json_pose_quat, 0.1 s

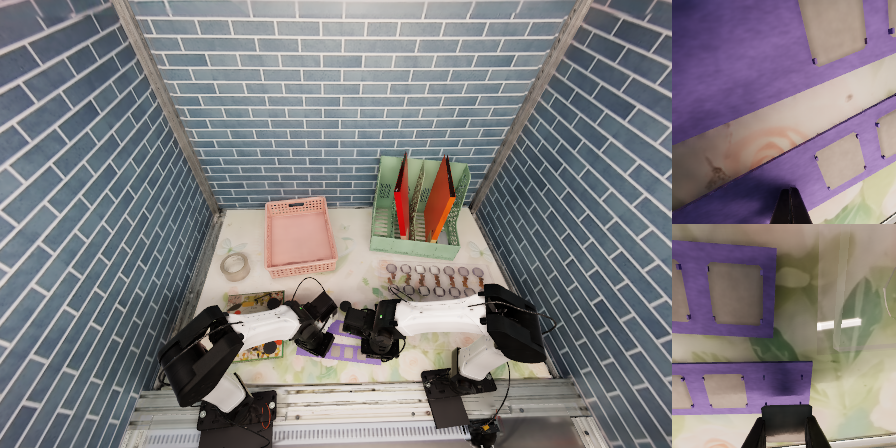R 93 -88 40, -1 -2 -100, -21 -98 2, 23. L 128 70 15, -8 -27 -96, -56 -79 26, 0. Camera -139 68 891, 66 -8 -75, -11 -99 1
{"right": {"position": [0.093, -0.088, 0.040], "rotation": [0.012, 0.994, -0.106, -0.006], "gripper": 0.023}, "left": {"position": [0.128, 0.070, 0.015], "rotation": [0.141, 0.945, -0.294, 0.003], "gripper": 0.000}}

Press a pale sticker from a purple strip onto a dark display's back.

{"right": {"position": [0.094, -0.086, 0.044], "rotation": [0.004, 0.994, -0.107, -0.002], "gripper": 0.019}, "left": {"position": [0.126, 0.077, 0.007], "rotation": [0.132, 0.946, -0.296, 0.002]}}
